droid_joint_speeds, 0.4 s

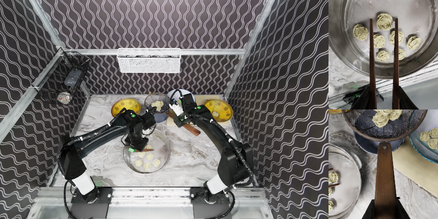R joints 21 89 78 -48 -7 -14, 358 -143 195, 42 31 -85, 60 -80 1, 27. L joints -49 100 91 -84 2 -23, 196 69 167, -7 3 -100, -44 -90 0, 39. Camera -124 -68 892, 63 0 -78, 0 -100 0

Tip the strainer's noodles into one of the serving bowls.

[-0.21, -0.12, 0.06, -0.23, 0.11, -0.19, 1.00, 0.00, 0.00, 0.00, 0.00, 0.00, 0.00, 0.60]
